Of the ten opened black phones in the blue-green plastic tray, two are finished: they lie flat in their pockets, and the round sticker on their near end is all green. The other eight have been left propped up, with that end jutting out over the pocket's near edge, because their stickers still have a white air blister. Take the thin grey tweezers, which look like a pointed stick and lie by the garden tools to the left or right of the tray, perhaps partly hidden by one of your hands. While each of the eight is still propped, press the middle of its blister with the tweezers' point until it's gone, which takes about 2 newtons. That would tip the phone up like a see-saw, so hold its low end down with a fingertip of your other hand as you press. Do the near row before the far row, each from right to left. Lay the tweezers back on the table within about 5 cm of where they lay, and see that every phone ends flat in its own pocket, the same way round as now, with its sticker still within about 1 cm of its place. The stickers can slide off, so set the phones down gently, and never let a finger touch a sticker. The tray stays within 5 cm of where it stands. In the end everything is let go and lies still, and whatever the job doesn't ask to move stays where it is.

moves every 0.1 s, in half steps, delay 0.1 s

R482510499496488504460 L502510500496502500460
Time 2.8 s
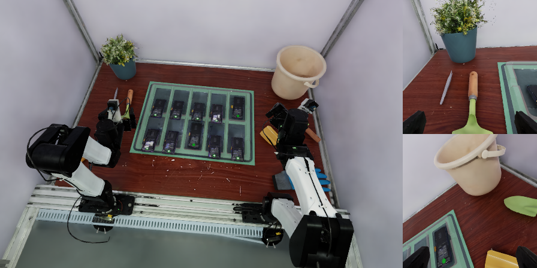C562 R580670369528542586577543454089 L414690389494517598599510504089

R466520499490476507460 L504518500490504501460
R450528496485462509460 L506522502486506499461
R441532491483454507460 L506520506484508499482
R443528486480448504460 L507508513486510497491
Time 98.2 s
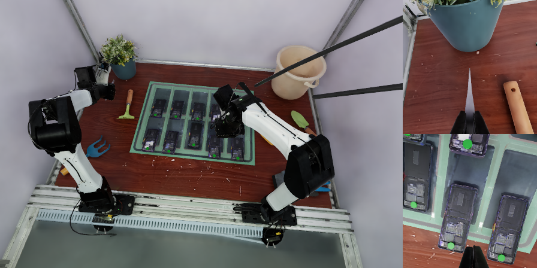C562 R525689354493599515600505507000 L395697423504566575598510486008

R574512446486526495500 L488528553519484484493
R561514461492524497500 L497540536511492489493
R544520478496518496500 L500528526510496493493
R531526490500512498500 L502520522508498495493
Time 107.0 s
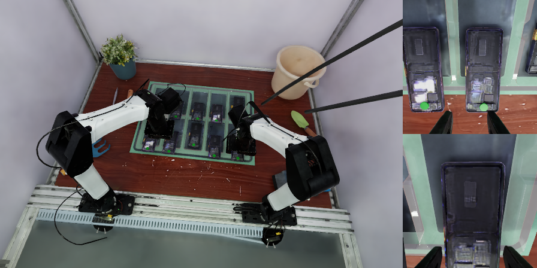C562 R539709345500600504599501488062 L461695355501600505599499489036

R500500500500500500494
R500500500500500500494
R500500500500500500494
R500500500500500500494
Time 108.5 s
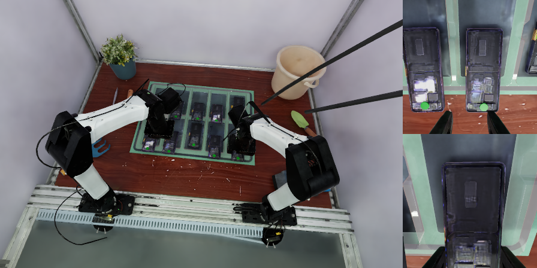C562 R539709345500600505599501488052 L461695355501600505599499489036

R501486566512502499500
R502492572512500497500
R501496570512498497500
R503498568512498497500
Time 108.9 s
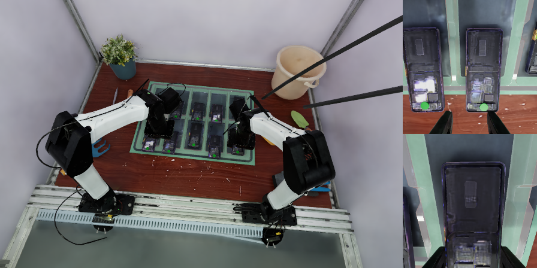C562 R539708353499600507599502487052 L461695355501600505599499489036

R503500560514498497500
R502502552514498497500
R501506534514498495500
R500508524514498495500
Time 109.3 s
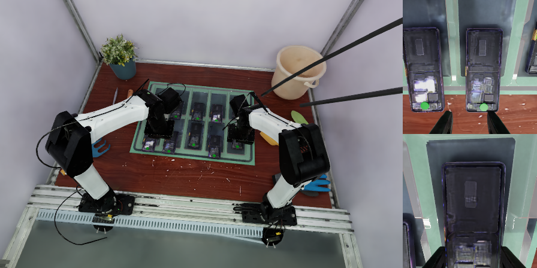C562 R540710359500599511599501487052 L461695355501600505599499489036

R497508516514498497500
R496512506512498497500
R496508504510498497500
R494506502510498497500
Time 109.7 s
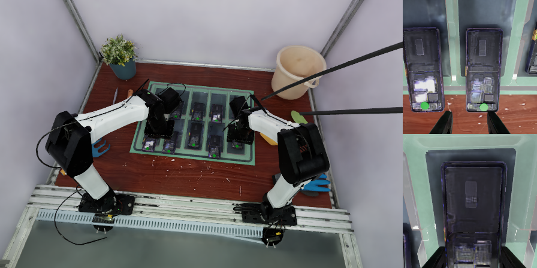C562 R540712360501599515599501487052 L461695355501600505599499489036

R496506500510498497500
R496506500508498499500
R496504496
R497504492502498498500
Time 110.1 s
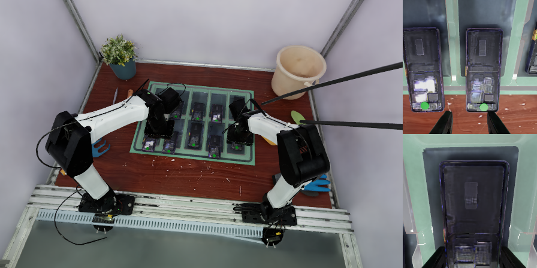C562 R540714360501598518599501488052 L461695355501600505599499489036

R497504492
R497502492
R497502492
R497502492
R497502492
R497502492
R497502492
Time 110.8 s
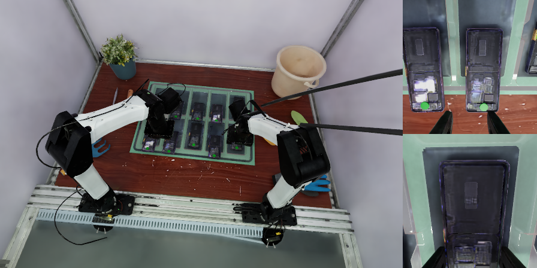C562 R540714360502598519599501488052 L461695355501600505599499489036

R497502492
R497502492
R497502492
R498502494
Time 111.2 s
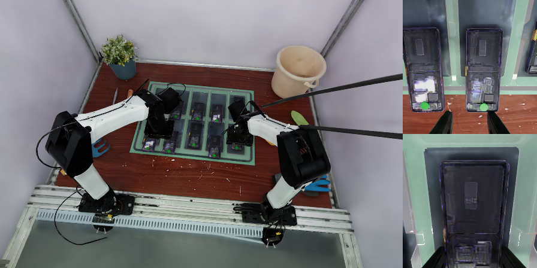C562 R540714360502598520599500489052 L461695355501600505599499489036

R498502494
R498502496
R498502496
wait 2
R500502498498500502514
R500502498498500502510
R500498502500500500505
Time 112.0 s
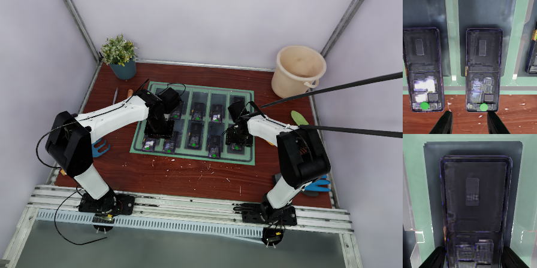C562 R539714359502598518599500489060 L461695355501600505599499489036

R501496508
R501496510
R501496510
R499484512508502501500
R499474514510502503500
R506446500512502503500
R511420485514502503500
R491406459500502500500
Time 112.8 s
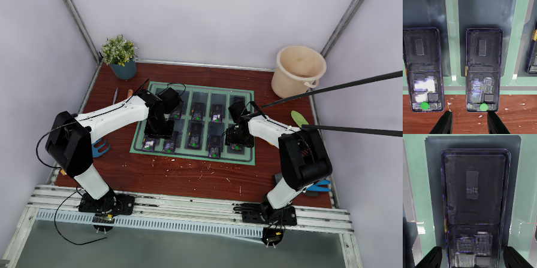C562 R540711358501598520599501489063 L461695355501600505599499489036

R471412436484500495500
R440448428467500493500
R428478427457504491500
R421502444461508495500
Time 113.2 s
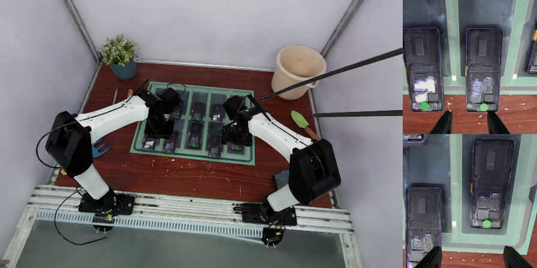C562 R532698351500599515600501492063 L461695355501600505599499489036

R417508462472510498500
R423506492490510505500
R427506518505508510500
R454516528511508509500
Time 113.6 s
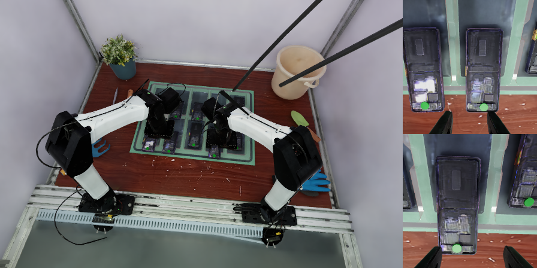C562 R518700346501600502600499492063 L461695355501600505599499489036

R472520532513508507500
R490518521508506503500
R502518506502504498500
R506516500
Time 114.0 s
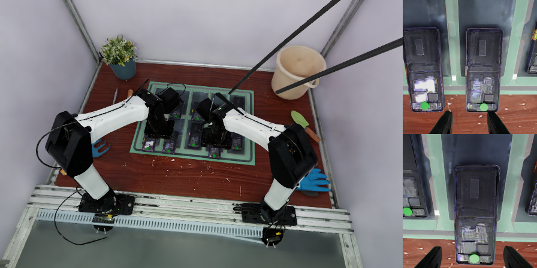C562 R514702348498600505599502489063 L461695355501600505599499489036

R506512502
R504510504
R504510504
R504510504
R504510504
R504508504
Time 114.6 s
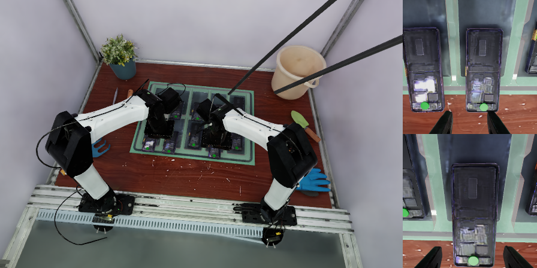C562 R514703348499600504599502488063 L461695355501600505599499489036

R504504504
R502500504
hold
hold
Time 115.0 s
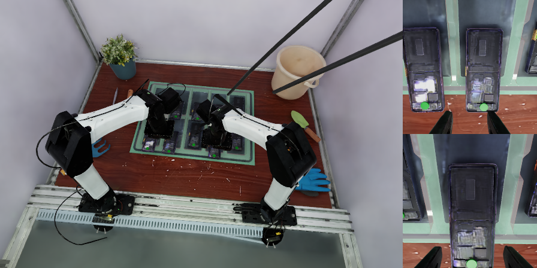C562 R515704348500600505599500488063 L461695355501600505599499489036

hold
hold
R500506500500500500505
R498514500500500500505
R496522504502500502500
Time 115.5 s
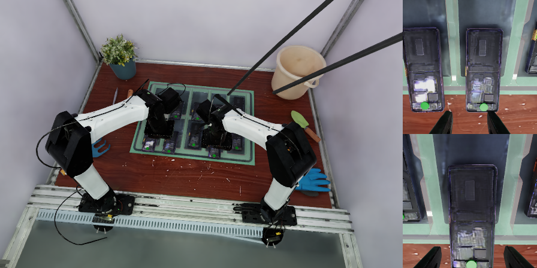C562 R515704348500600505599500488065 L461695355501600505599499489036

R493524509
R491522509
R493518509
R498512500
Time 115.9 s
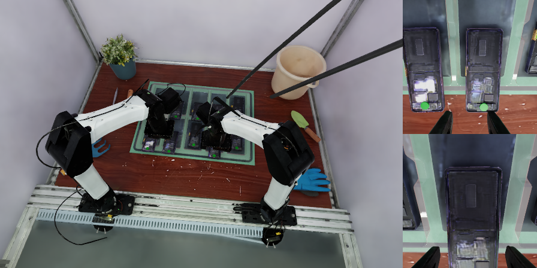C562 R514708349500600505599501488067 L461695355501600505599499489036

R504510494498500500500
R502504496
hold
hold
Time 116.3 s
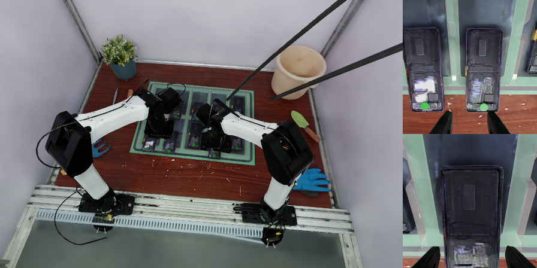C562 R515709348500600505599500488067 L461695355501600505599499489036

hold
R498498500500500500495
R498498500500500500495
R498498500500500500494
R498498502500500500494
R496498502500500502494
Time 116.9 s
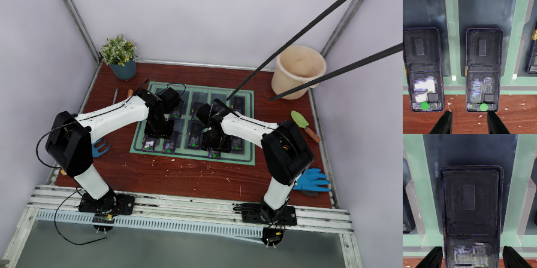C562 R515709348500600505599500488060 L461695355501600505599499489036

R496498502500500502494
R496498502500500502494
R496498502500500502494
R498498502500500500494
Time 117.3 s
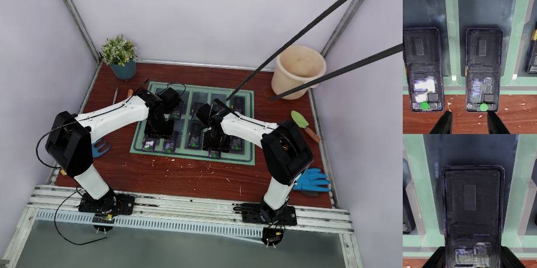C562 R515709348500600505599500488052 L461695355501600505599499489036

R498498502500498502495
R498498500500498500495
R498498500500500500507
hold
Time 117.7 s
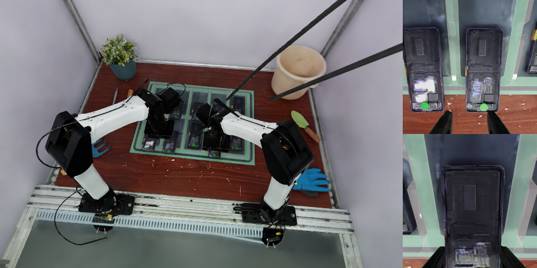C562 R515709348500600505599500488052 L461695355501600505599499489036

hold
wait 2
R502496504
R503490508
R502488526504500500500
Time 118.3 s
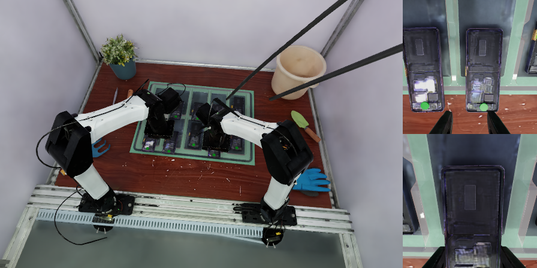C562 R514709349500600505599501488052 L461695355501600505599499489036

R505488542506502502500
R510494553506500500500
R515500561508500497500
R515504561510498497500
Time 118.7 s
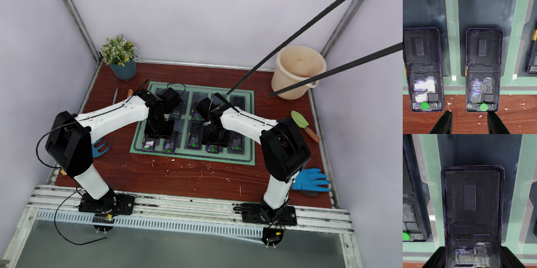C562 R514707355499600508599502487052 L461695355501600505599499489036

R513506559510498497500
R512508551512498497500
R510508549514498497500
R508510531514498497500
